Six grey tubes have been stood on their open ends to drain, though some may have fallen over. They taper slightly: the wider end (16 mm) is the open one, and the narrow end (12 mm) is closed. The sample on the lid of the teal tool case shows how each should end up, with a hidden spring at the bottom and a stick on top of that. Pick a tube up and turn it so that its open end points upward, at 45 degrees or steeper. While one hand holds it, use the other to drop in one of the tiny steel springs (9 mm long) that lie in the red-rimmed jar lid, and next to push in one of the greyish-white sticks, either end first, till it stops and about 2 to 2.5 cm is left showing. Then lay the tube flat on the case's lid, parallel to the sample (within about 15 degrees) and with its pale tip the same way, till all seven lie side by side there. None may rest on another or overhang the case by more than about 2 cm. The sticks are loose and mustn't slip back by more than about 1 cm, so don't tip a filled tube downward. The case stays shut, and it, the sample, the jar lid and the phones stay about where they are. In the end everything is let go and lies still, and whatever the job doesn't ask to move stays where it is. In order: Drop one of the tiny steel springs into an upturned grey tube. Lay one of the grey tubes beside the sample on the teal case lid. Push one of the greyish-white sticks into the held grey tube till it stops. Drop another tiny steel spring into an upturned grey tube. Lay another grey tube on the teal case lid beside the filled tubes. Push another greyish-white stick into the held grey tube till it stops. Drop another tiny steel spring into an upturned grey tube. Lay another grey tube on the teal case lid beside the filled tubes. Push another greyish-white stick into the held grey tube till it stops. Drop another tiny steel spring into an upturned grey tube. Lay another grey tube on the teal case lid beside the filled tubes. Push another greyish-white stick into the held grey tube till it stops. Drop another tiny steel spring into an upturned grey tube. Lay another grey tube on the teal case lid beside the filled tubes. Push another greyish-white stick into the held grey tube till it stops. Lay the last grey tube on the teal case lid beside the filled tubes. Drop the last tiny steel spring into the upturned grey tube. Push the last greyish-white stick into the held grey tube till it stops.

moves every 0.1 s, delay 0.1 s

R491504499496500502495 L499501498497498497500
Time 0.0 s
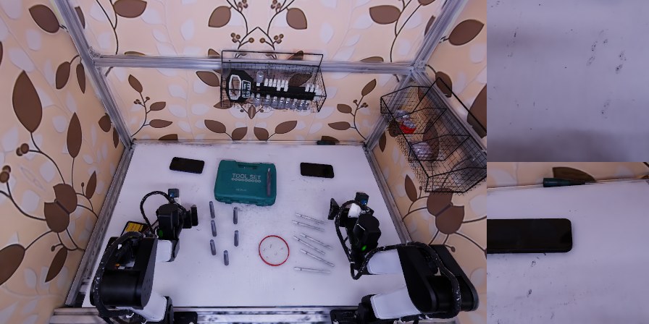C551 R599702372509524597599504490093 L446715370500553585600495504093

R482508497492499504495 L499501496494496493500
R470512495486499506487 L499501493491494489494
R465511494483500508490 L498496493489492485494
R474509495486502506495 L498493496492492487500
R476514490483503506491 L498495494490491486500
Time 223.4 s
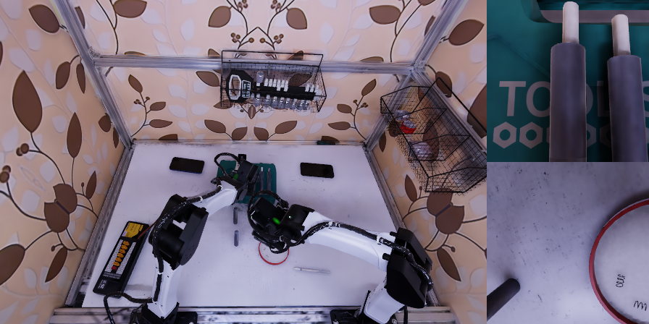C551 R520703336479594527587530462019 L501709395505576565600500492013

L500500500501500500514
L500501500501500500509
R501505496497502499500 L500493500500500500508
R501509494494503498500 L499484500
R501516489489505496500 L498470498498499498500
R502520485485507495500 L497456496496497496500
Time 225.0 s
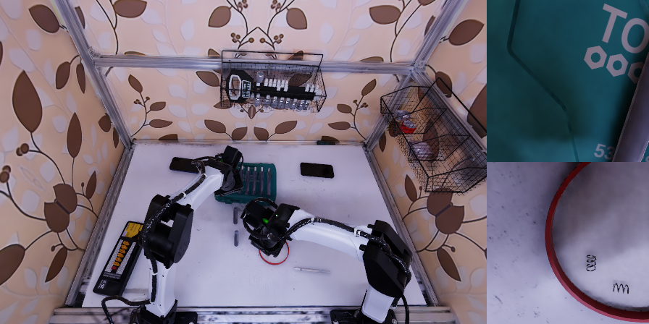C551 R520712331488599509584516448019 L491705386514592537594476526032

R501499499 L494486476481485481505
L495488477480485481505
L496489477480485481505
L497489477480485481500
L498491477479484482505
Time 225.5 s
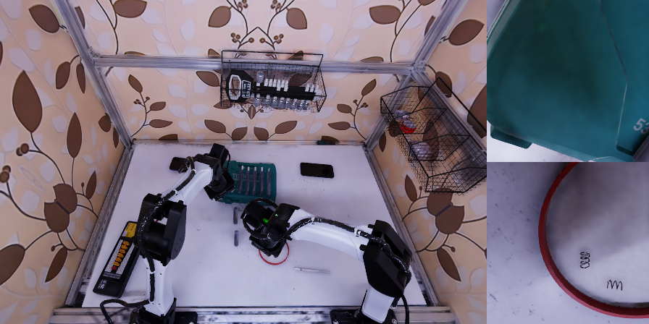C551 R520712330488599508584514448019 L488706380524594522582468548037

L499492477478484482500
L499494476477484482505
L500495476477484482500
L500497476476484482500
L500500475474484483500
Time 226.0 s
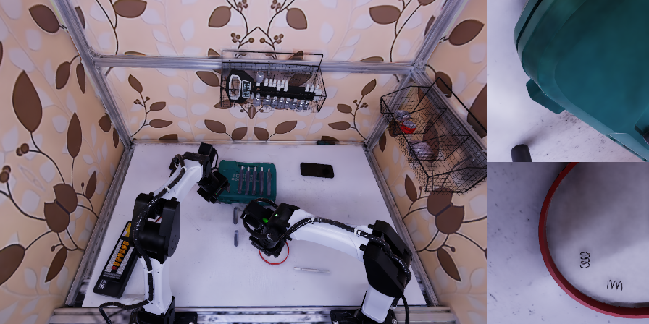C551 R520712330488599508584514448019 L486704376541591510561465571044

L500502473473484483500
L501502472472484483500
L501500472472484482500
L502497474473485483500
L503496478478488486500
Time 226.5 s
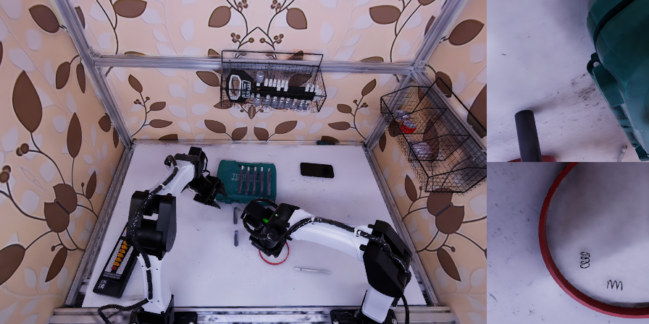C551 R520712330488599508584514448019 L484706371554584500542473586044

L503495479478488486500
L503495478477487485500
L502495480480489487500
L501495481479489487500
L502493482479489486500
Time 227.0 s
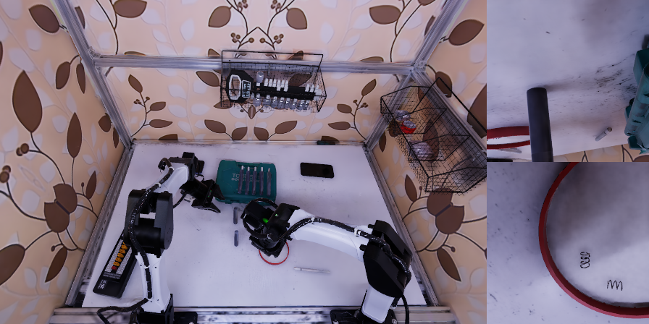C551 R520712330488599508584514448019 L484707367565575494525486596044

L503493483481491488500
L503493484484493491500
L504492486488496493500
L504492487490497494500
L503493487491498495500
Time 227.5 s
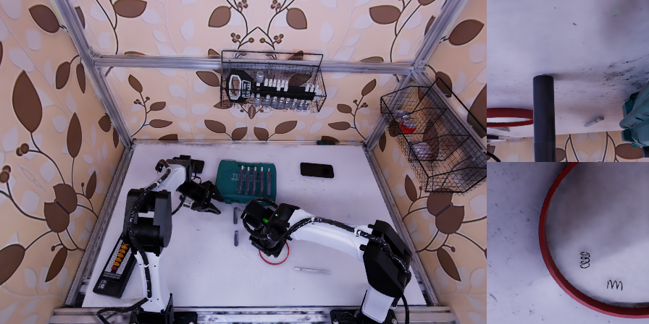C551 R520712330488599508584514448019 L484707366571570492517493598044

L503493487491498495500
L502494489492498496500
L501495491494499497500
L500497494496499498500
L499498497
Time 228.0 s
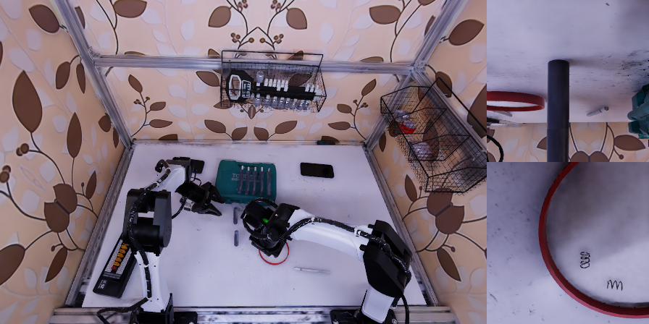C551 R520712330488599508584514448019 L485705364574567489516499599044

hold
hold
hold
hold
R505511507498498496500 L508503499
R509520512496497493500 L515506498
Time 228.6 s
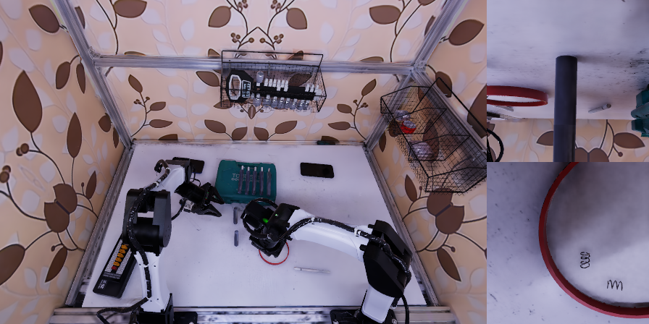C551 R520712330488599509584514448018 L485705362575565488515501599044

R509522512495497493500 L516506498
R512527506494497491500 L521504500503501500500
R511524499494497492500 L523501502505500500500
R508521497494497493500 L523501502505500500500
R508518497495497494500 L520498503505500500500
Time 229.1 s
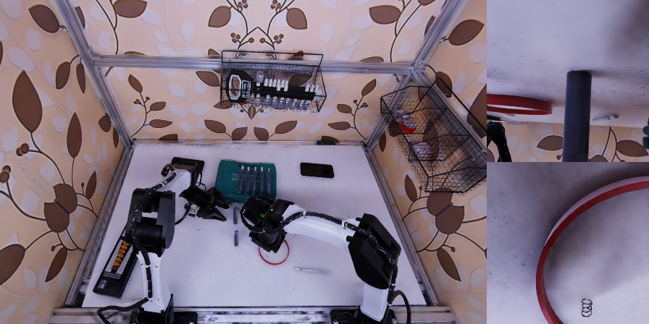C551 R522718334493600505585508449018 L490710360574566485515505599044

R507513496496498495500 L517494505506500499500
R507510496496498496500 L515492506507499499500
R506508496497499496500 L514492504506500499500
R506508496497499496500 L515491504506500499500
R507508496497499496500 L515491505506500499500
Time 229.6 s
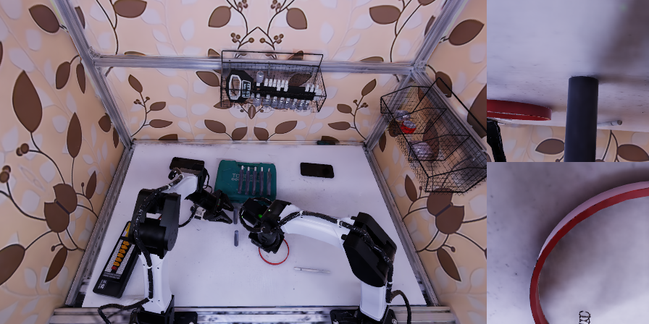C551 R522720334495600504586506450018 L495711359574566486515505599044

R507509496496499496500 L514492504506500499500
R506508496497499497500 L512491504506500499500
R505505497498499498500 L509491505506500499500
R502501498 L506490505506500499500
R502501498 L505490505506501499500
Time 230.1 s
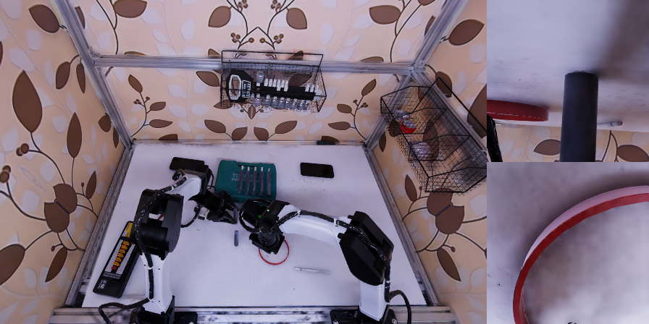C551 R523722334498600502587503451018 L498712359574566486514505599044

R501501499 L505490504506501499500
L505490504506501499500
L504491504505501499500
L503495502503500500500
L501499501
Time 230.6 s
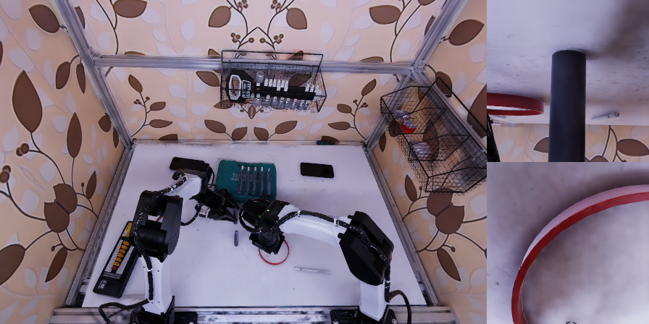C551 R523722334498600502587503451018 L499709360574566488515501599044

hold
hold
R502503499499500499500
R502505498
R503508498498500497500
R503511497498500497500
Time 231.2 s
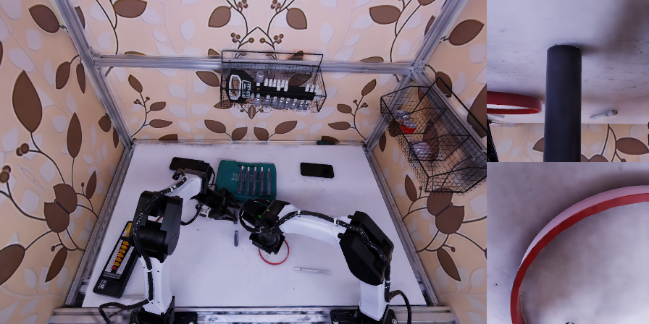C551 R523722334498600501587502451018 L499709360575566489514500599044

R503511497498500497500
R502507498
R501504499
R500503499
R500503499
R500502499
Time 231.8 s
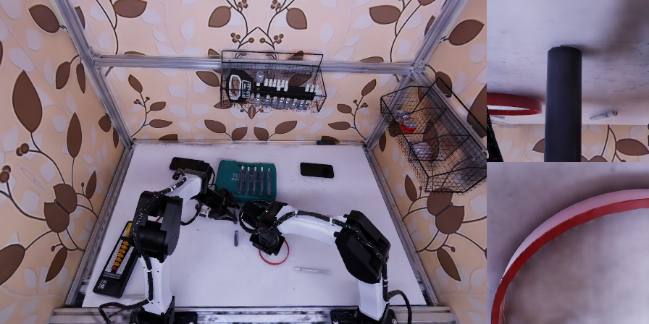C551 R524724333501600500587499451018 L499709360574566489514500599044

hold
hold
R500501500500501499482 L500500500500500500460
R500500500500501499482 L500500500500500500460
R501500500499501499495 L500500500500500500476
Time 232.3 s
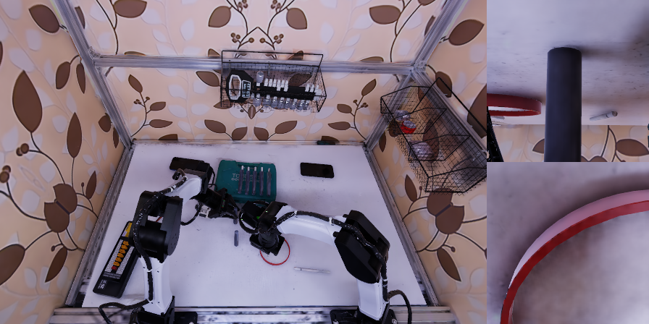C551 R524725333501600500587499451005 L499709360574566489514500599019

L500500500500500500488
L500500500500500500488
L500500500500500500488
hold
hold
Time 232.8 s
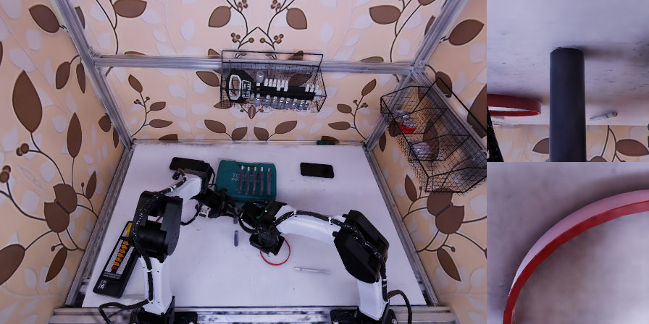C551 R524725333501600499587499451003 L499709360574566489514500599013

hold
R500494500 L500491500
R500487500 L500482500
R500479502503498502498 L500476500507502500490
R497471505506496505498 L501473502514504501490
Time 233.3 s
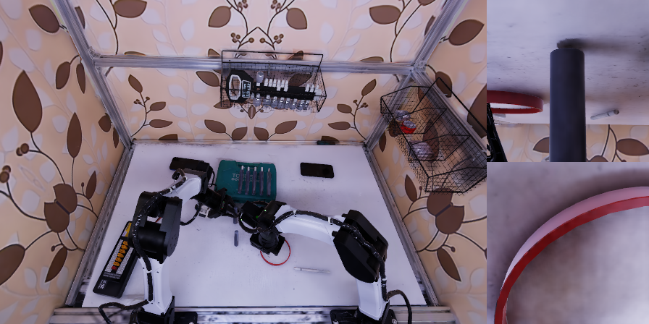C551 R525724332503600497587496451003 L499708360574566489514500599013

R496465509510492509498 L501475503521506502490
R496459512514490512498 L501480503525507503490
R496457514517487514498 L500487503527507503490
R495460516518487514498 L500489506528507503490
R493463519519486514498 L500488509529507503490
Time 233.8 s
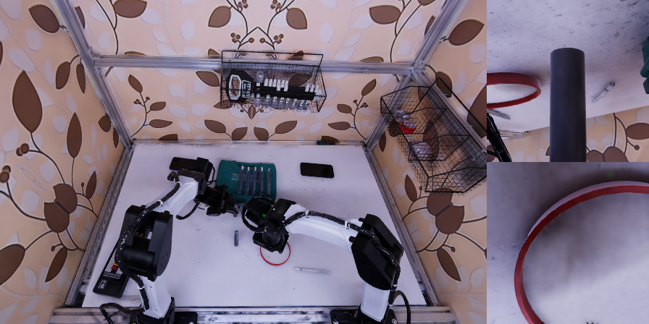C551 R525717332498600503590503456003 L499699358572569499520481596013

R491464521520486514498 L501486512531508503490
R491463521520486514498 L502485513532508503490
R490461521521486515498 L502486514533508503490
R489459522521487515498 L502486515533508503490
R489458522522487515498 L502486517533507503490
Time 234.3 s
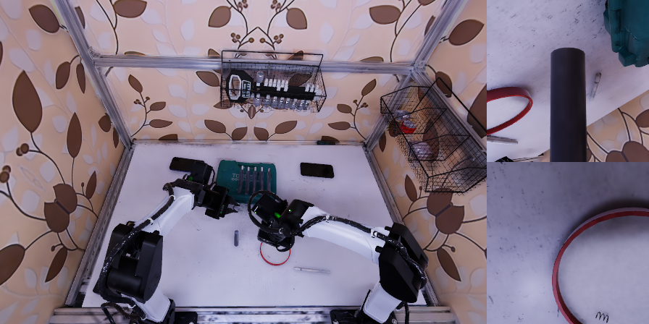C551 R525707336483597517594521473003 L498694358570570517530450582013

R488457522522487515498 L503485518534507503490
R488457521522486515498 L504485519534507503490
R488456520522486516498 L504483519535507504490
R487455520522486516498 L504482520536507504490
R487454518522486517498 L504480520536507504490
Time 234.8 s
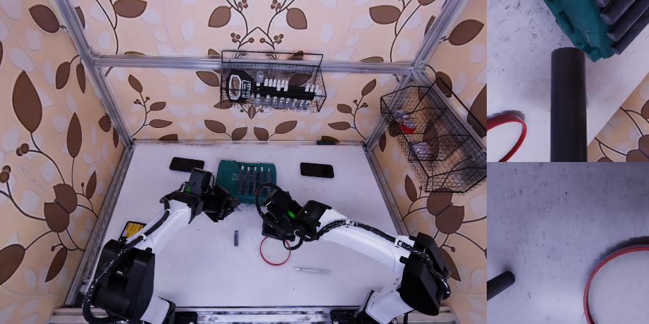C551 R525698340469591529593535491003 L498691359569565533538429559013

R485452517522486517498 L504479520537507503490
R485451515523485518498 L505478520537507503490
R484450515523485518498 L505477519537507503490
R485449514523485518498 L506474519538507503490
R485448514524485518498 L506472518539506503490
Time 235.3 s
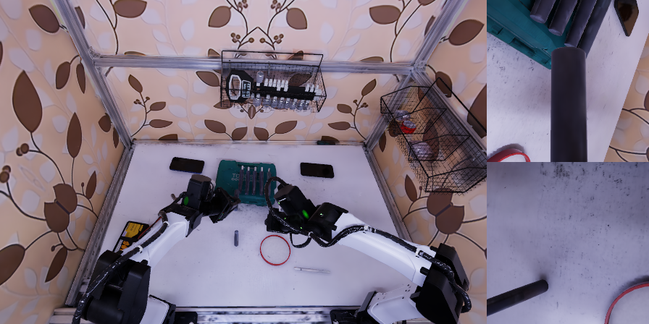C551 R523689344454581537588546510003 L499689361569555547546416530013

R485446513524485518498 L506471517539506504490
R486445512525485518498 L506469516539506504490
R486444511525486518498 L505467515540505503490
R487444509525486518498 L505467513540505503490
R487443508526485518498 L505466511540505503490
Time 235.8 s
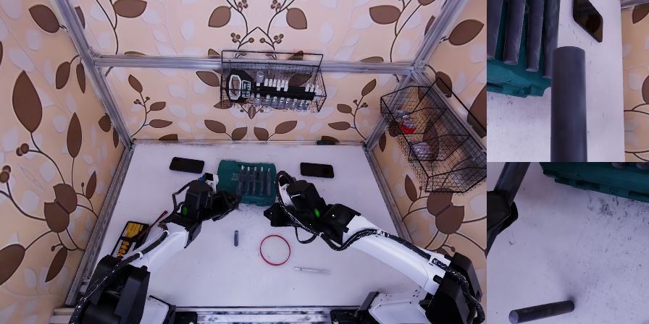C551 R522681347440568543580552530003 L500686363571541558552415497013

R488442507526485518498 L506463510540505503490
R489441506527485519498 L506461509541505503490
R489439505527485519498 L505461507541504503490
R490439503528485519498 L505462505541504503490
R491437502528485519498 L505463503540504503490
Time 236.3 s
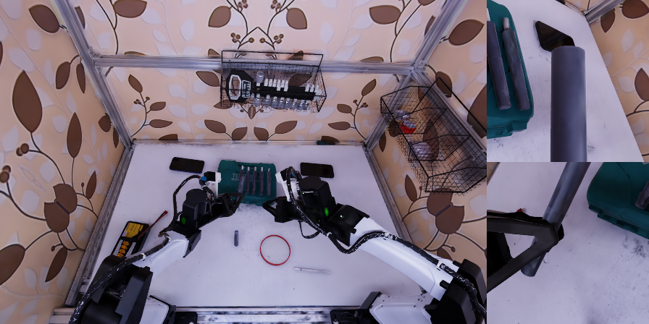C551 R520672350427552543568555548003 L501680363573523564555425464013

R492437499528485518498 L505465502540504504490
R493436498529486518498 L505467501539503504490
R494436496529486518498 L506469498538503504490
R496437495529486518498 L506469496538503504490
R497437494530486518498 L505469494539503504490
